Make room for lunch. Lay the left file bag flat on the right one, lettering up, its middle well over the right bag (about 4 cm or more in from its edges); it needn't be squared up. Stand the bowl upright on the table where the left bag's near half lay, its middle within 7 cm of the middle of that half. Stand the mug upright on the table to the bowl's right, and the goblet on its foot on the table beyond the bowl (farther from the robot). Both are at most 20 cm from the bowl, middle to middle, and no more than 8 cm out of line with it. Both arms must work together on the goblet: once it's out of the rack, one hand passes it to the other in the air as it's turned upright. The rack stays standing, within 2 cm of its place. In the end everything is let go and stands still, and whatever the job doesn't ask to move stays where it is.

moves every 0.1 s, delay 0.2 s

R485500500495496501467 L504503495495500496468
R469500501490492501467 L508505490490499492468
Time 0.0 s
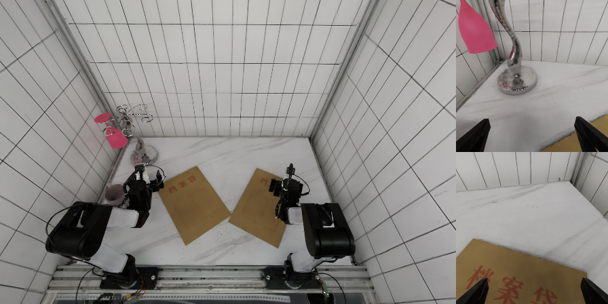C550 R568705379518545588598500480093 L407693382478524595598503521093

R465498501489490501482 L509504489489499491482
R461492503488490502500 L512504489487498489500
R462495500486490502500 L511510488484497488500
R465498499486491502500 L510513487484497489500
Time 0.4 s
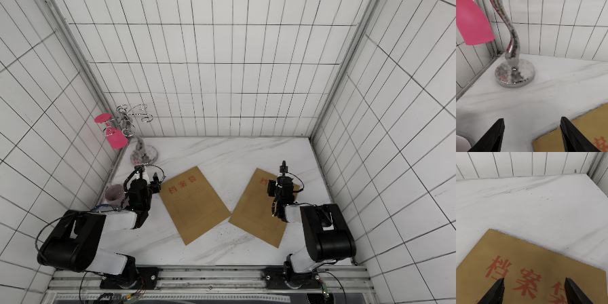C550 R560706379510552585599498489060 L409694379480532593598499521061

R462500497485490502500 L510513485483497489500
R461500495483490503500 L510514483482497488500
R464499496485491503500 L511510485484498489500
R462501496484490502500 L512509484484498488500
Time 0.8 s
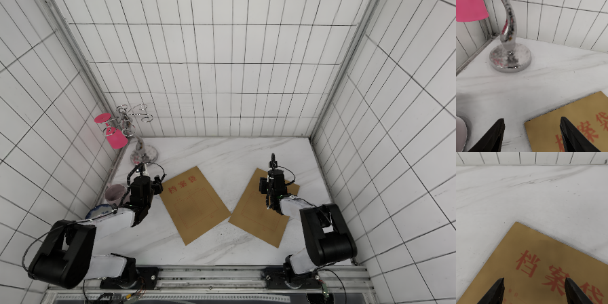C550 R548705381500562578600499501060 L412696376483547587597493523061

R461507494481490501500 L513510483483498487500
R465508493482491501500 L513508485485498488500
R463505493482490502500 L514507484485498488500
R462505492482490502500 L515507483484498487500
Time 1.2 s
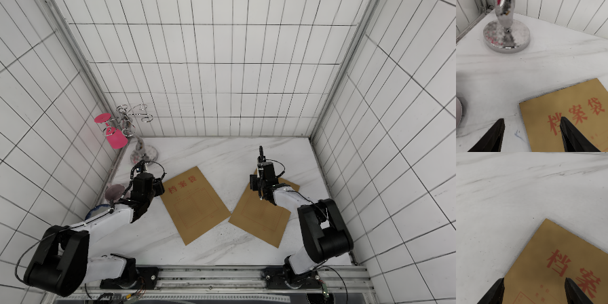C550 R535704382490572569599502513060 L415699372487561578595486527061

R465504493483491501500 L513505484486498488500
R461504492482490501500 L514505484485498488500
R461504491481489501500 L514507482484498487500
R465504492483490501500 L514505484485499489500
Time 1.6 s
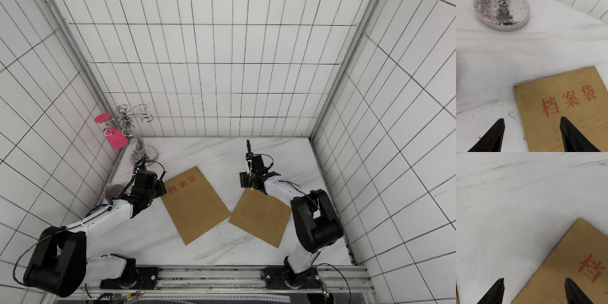C550 R523704382482580557597506523060 L418701368493573568593480531061

R463505490482489501500 L514507483484499488500
R462506488481488501500 L515509481482499488500
R465505490483489500500 L513509483484498489500
R463505488482488500500 L513509482483498488500
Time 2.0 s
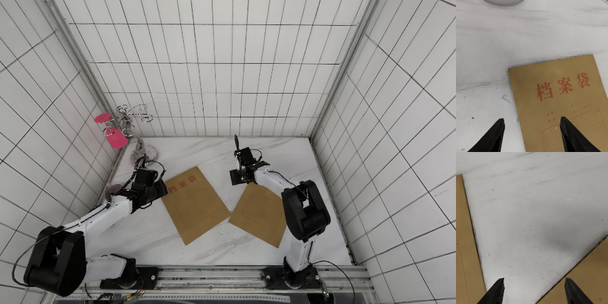C550 R511704383475587543594511532060 L422702364501581558590474535061

R463506487481487500500 L514509481482498488500
R467506488482488500500 L513507483484498489500
R466508486482488500500 L512506483483497488500
R468509484481488499500 L511506483484497488500
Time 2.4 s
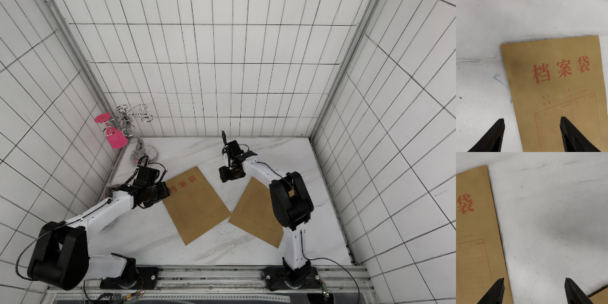C550 R498705384469591527590518540060 L426705360510589545587470539061

R468508485482488499500 L510506484484497489500
R479507484486490499500 L507504487488498492500
R486506481486491499500 L506502488489498493500
R489505483487492499500 L505501490491498494500
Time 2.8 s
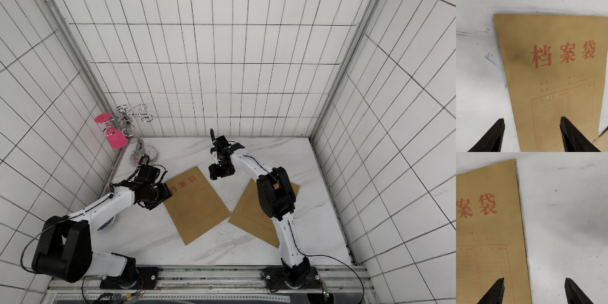C550 R486706385466593513585525547060 L429707356518593533583467545061

R486504488489493499500 L505501491491498494500
R487505487490493499500 L505502492492498495500
R489505485490494498500 L504501493492498496500
R491504486491494498500 L503501494493498496500
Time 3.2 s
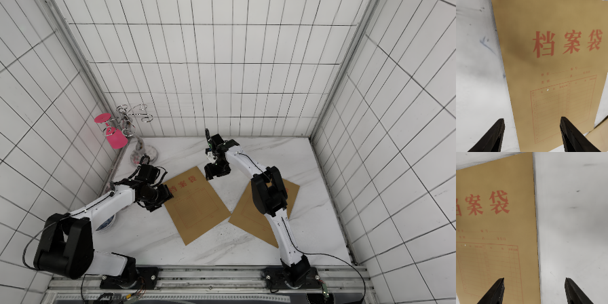C550 R481707385464593504582529549060 L431708353523594527581466547061

R493504487491495499500 L502500495494498496500
R494505487491495499500 L502500495494499497500
R493505487491495499500 L502500495494499497500
R495504488492496498500 L502500496494499498500
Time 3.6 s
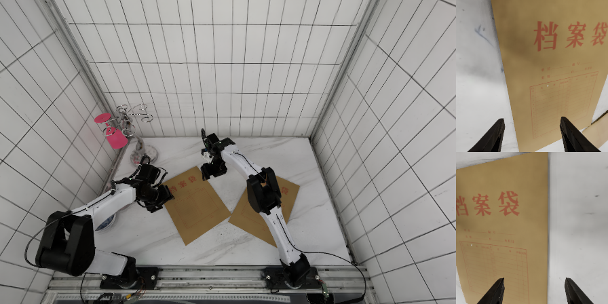C550 R477708384464593499580532551060 L432708352526594523580466549061

R498504487493497498500 L501499496495499498500
R501503486494497498500 L500499497496498499500
R502503487495498498500 L499499497497498499500
R502503489495498499500 L499499498497498499500
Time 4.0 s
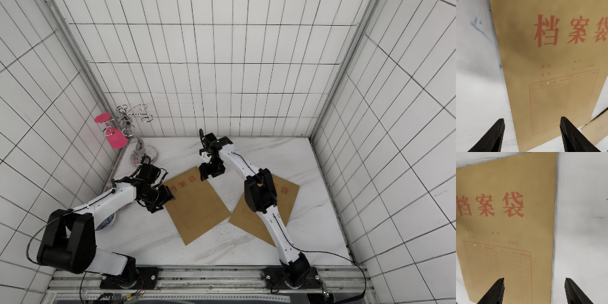C550 R475708384464593495579533552060 L433709351528594520579466550061

R501503489496498499500 L499499498497499500500
R501502491496498499500 L499499499
R501503493497498499500
R501502496 L499501498
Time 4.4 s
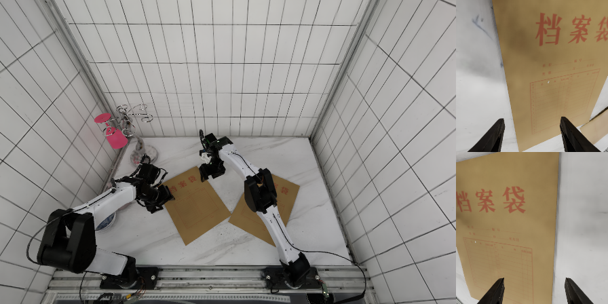C550 R476708383464593493579534552060 L433708351528594519579466551061

hold
hold
R499499502
R499498502
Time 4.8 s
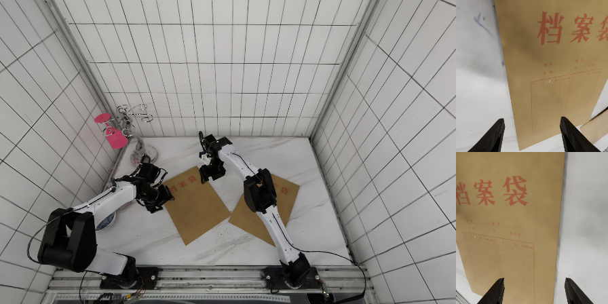C550 R476709381466593489578535552060 L433708351528594518579467552061

R499498502
R499498502
R499498502
hold
hold
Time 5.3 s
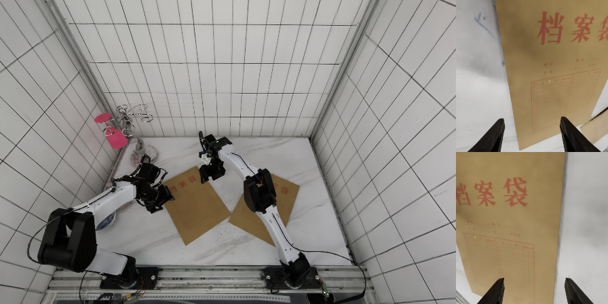C550 R476709381465593490578535552060 L433708351528594518579467552061

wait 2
R499516500 L501515501
R498531500 L502530502501499499500
R498541498 L502539501
R497532499 L502533500
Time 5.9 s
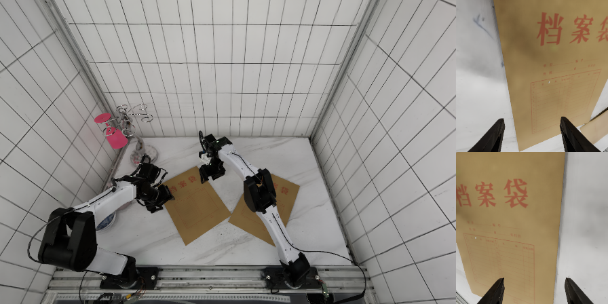C550 R476710381465593490578535552060 L433710351528594518579467552061

R495519503 L503520505
R495513504503500502500 L503512508504500499500
R497514503 L502513504
R500513500 L501511500
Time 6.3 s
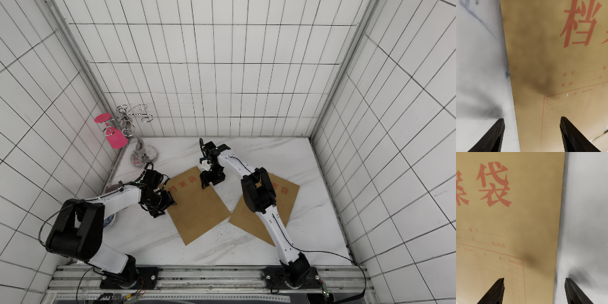C550 R476720381466593489578535552060 L433719351528595517578467553061

R500509499 L501508498
R501509498 L501506497
R501509498 L501506497
R501509498 L501506498
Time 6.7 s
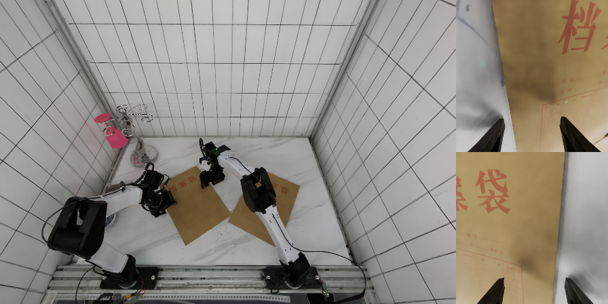C550 R475721381465593490578535553060 L433721352528594518578466553061

R501509498 L501506497
R498509496 L502506498
R496509495 L504506498
R494509493 L505506499
R492509492 L506506500
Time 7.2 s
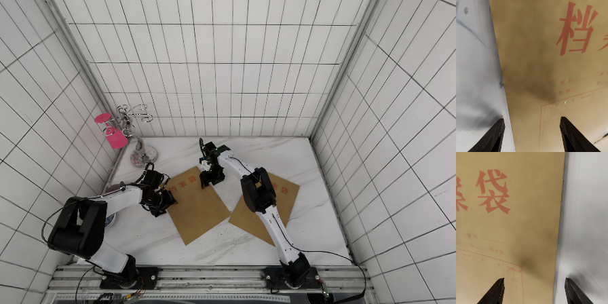C550 R475721381465593490578535553060 L433721352529594519578466553061

R491509490 L507506501
R492510489 L508506502
R493510488498501498500 L509506502
R494510488497502498500 L508506501
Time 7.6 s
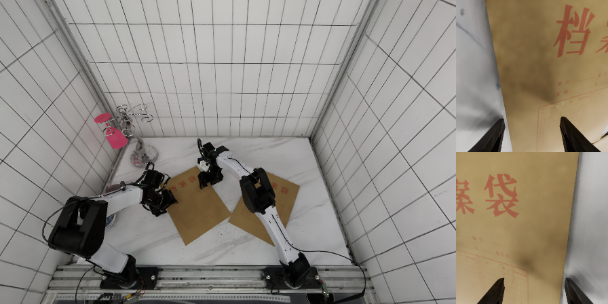C550 R473721381464593492577535554060 L434721353529594520577465553061

R494510487497501498500 L508506501
R492510486497501498500 L510506501
R490510484497500498500 L511506502
R488509482497500498500 L513505503
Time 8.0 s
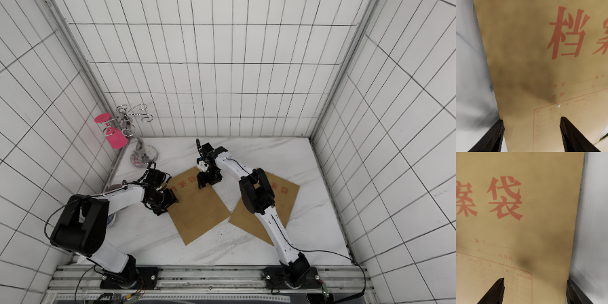C550 R472721381464593492578534553060 L434721354528594519577466554061

R488504482497499499500 L513500503
R489499483496499500500 L512494503
R489488483496499500500 L512484503501502497500
R488478483496498501500 L512474503501502497500
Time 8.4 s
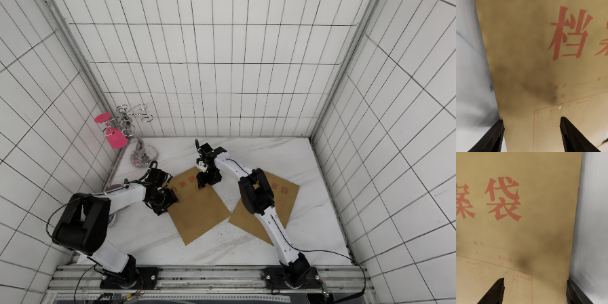C550 R471721381466594494579532553060 L435721354525595518578469555061

R488469486497499502500 L512464506502502497500
R490466487497499502500 L512455510505502496500
R493477486496499501500 L513461511507502496500
R493486485495499501500 L513472510507502496500
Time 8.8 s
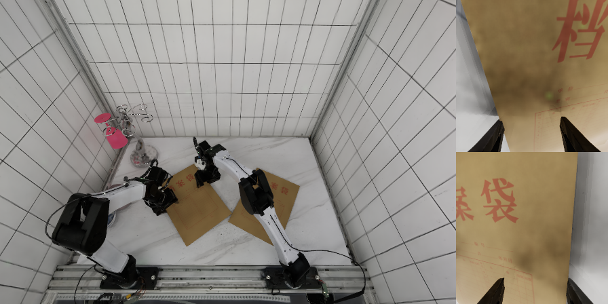C550 R470715380466594494579532553060 L434718352524596513578473556061

R493496484494499501500 L512481509507502496500
R493500484495499501500 L512485510506502496500
R491500486495499501500 L511484511507502496500
R491500487496499502500 L511484511507502496500
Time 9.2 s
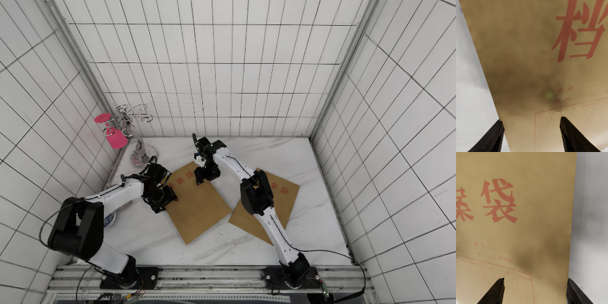C550 R470710380467594494579531553060 L435713352524596513578473556061

R491500488496499502500 L511485512507502496500
R491499489497499502500 L510487513507501496500
R491500490497499502500 L509490514507501496500
R491499490497499502500 L509491514507501496500
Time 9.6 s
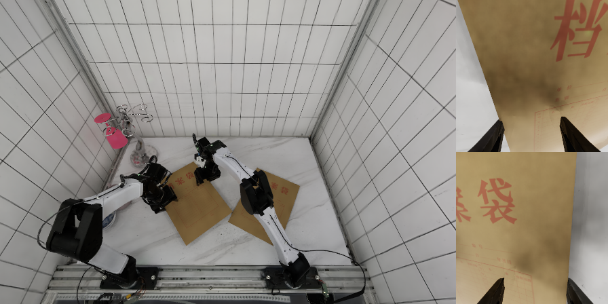C550 R471710379467594493579531552060 L435712351524596513578473556061

R491499490497498502500 L509491514507501496500
R493499489497499502500 L513491515507502496500
R496499488498500503500 L517491516507503496500
R506499487498502503500 L526491517507505495500
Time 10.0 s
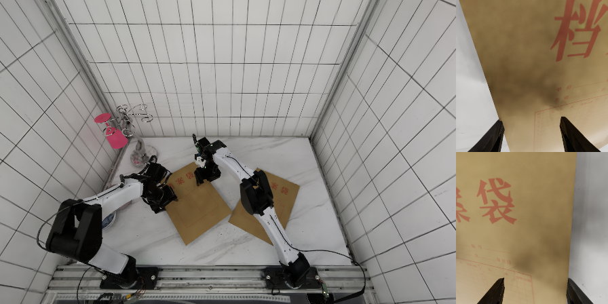C550 R471710379468594493580531552060 L435712351524596513578473556061

R515494486499505504500 L533491519508507494500
R521478492503508507500 L541492521508509493500
R523466498507509510500 L545495520507510493500
R516464504509508511500 L541498519507509493500
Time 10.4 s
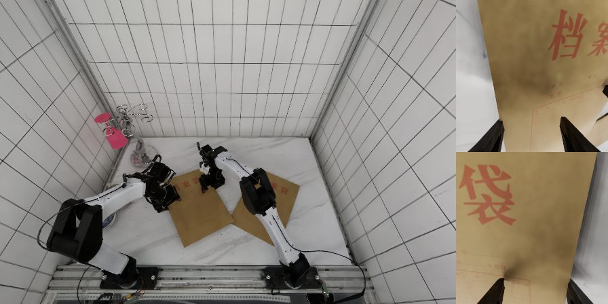C550 R479719373474596486584529546060 L440710351525596513581472551061

R517469504509508511500 L543498519506509492500
R520476502508508510500 L546498518506509491500
R525480499506509509500 L551497518506511491500
R527478500507509508500 L554497517506512490500
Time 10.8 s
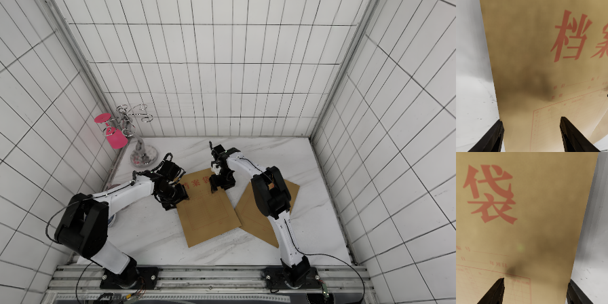C550 R490716371472596490588529538060 L449710353527595512585470543061

R528478501507510508500 L555496517505512489500
R527478500508509508500 L554496516505512489500
R528479500508510508500 L556496515504512489500
R529481500508510508500 L558496514504513489500
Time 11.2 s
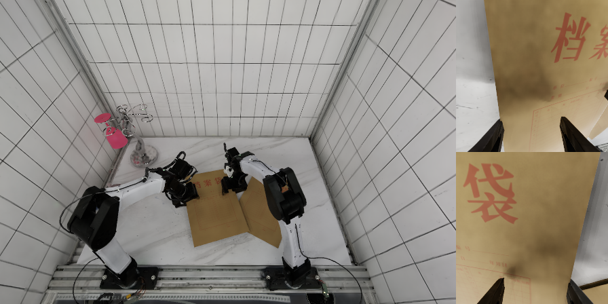C550 R504715367472596494592529527060 L461710355530595510589468533061

R528482500507509508500 L557497513504513489500
R529482500507509508500 L558497510503514489500
R529483499507509507500 L559498508502515489500
R528483499508508507500 L558498507502515489500
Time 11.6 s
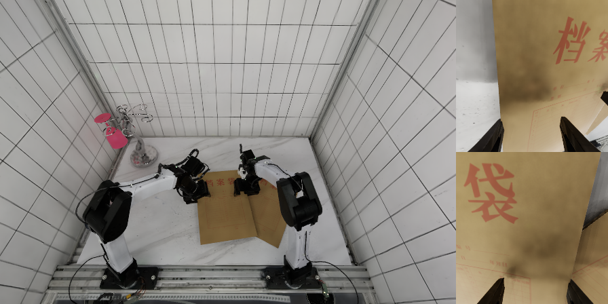C550 R517715365471596498594529516060 L473709358534594509590465524061

R529484499508508507500 L560499505501516489500
R529484498508508507500 L560499503500516489500
R528485499508507507500 L559500501500516489500
R529486498508507506500 L560500499499516490500
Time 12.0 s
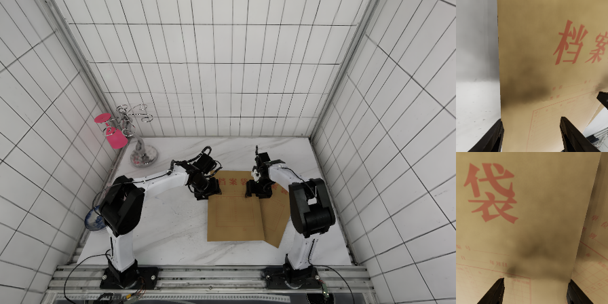C550 R531714362471596503596529503060 L485708361538592507591462514061

R530486498508506506500 L561501496498517490500
R528487498508506506500 L559502495497517490500
R529487497507506506500 L560504492497518490500
R529488496507505506500 L560505490496518491500
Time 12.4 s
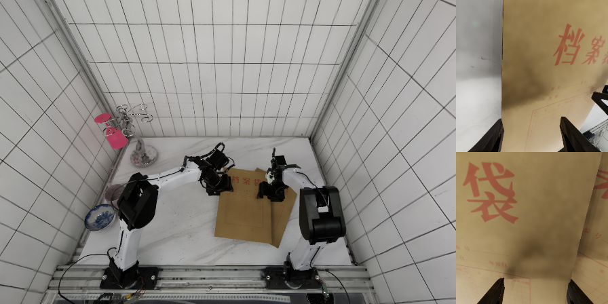C550 R544713359472596507595528491060 L499707364542591504591458503061

R521488497507503506500 L551506488496516492500
R517488496507502506500 L547507485495515493500
R514488497507501506500 L542509482494515494500
R510491498507501506500 L539512482494513494500
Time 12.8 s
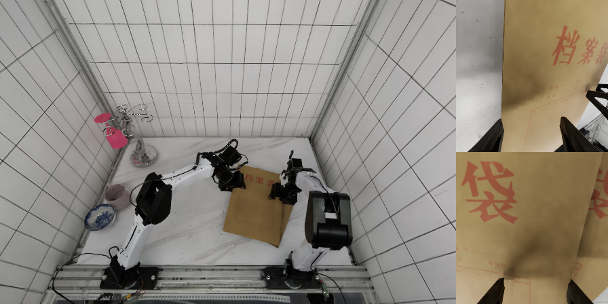C550 R556713357474596512594528481060 L512705367546589501589454492061

R505494498506500506500 L533517480493512495500
R496500499506498506500 L523524478493510496500
R493503502507497506500 L519527479493509496500
R496505503507497506500 L518529480494508496500
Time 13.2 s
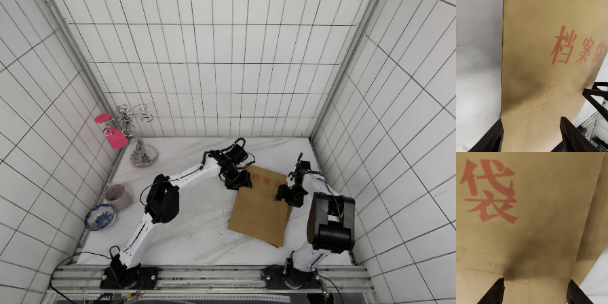C550 R562714355475596513593528476060 L519705368548588498587452487061

R500506504507497506500 L517533481495507496500
R502506504506497506500 L514533482495507496500
R503507503505497506500 L509534484495506497500
R506505501505497505500 L502528488496506498500
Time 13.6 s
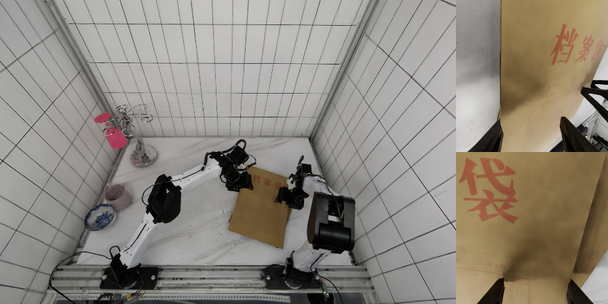C550 R563717354474595515593529477060 L520708367549587495586451486061

R510503499504498504500 L496523491496505498500
R515500498504498503500 L489518493497505499500
R519499496503498502500 L482514496497504500500
R521493496 L479501500
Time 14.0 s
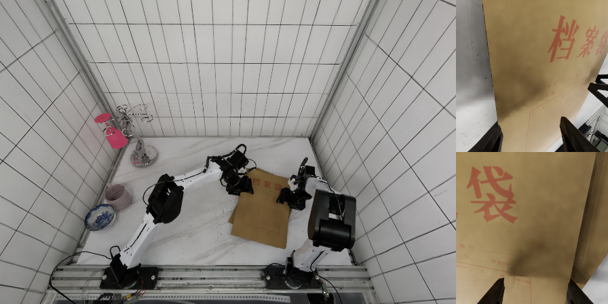C550 R565719355470594516592533479060 L521714365550586492585449485061

R523487495 L478488502
R520470497501499497500 L479468504
R517456497501500496500 L480457502
R514463495501500496500 L482468499499500503500
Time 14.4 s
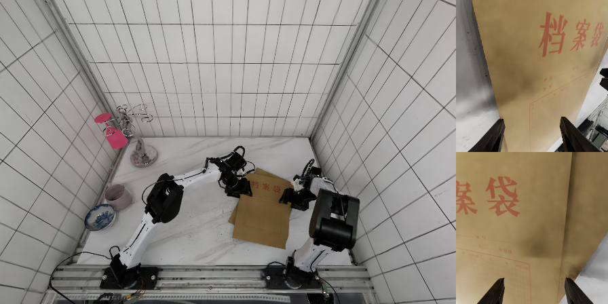C550 R568717354465592517591538481060 L519714364552585489583447483061

R512474493501500495500 L483483498498500504500
R511489490499501496500 L481500495497500506500
R512495491499501496500 L482509497496500506500
R513495495500501495500 L483509498497500506500
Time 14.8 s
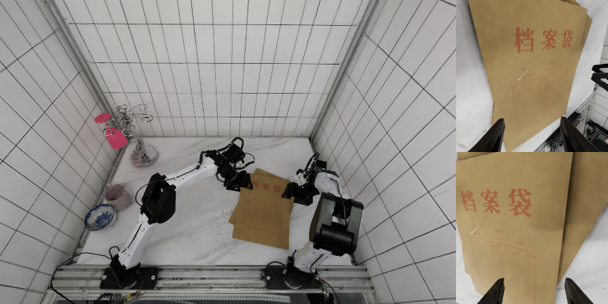C550 R568708355465592518591538482060 L519702365555583491581445481061

R514495496501501495500 L484509499497499505500
R513495498502501495500 L486508500498499505500
R510495499502501495500 L490507500498499504500
R506497500501500497500 L494505499
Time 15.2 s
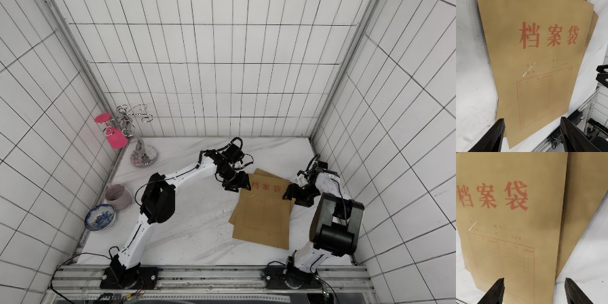C550 R570707354465592517591538481060 L517703364553584489582446483061

R503500500 L497504499
L498503500
L499503500
hold
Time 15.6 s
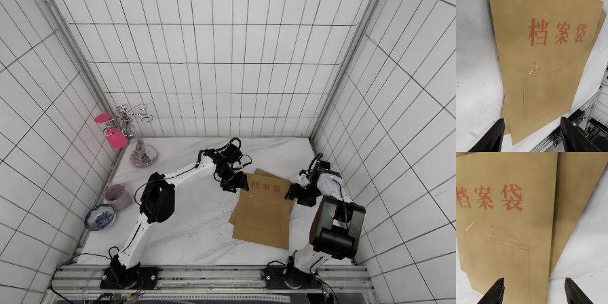C550 R571706353468593518592535482060 L515703364551585488584448484061

hold
L502499501
L502498501
L502498501
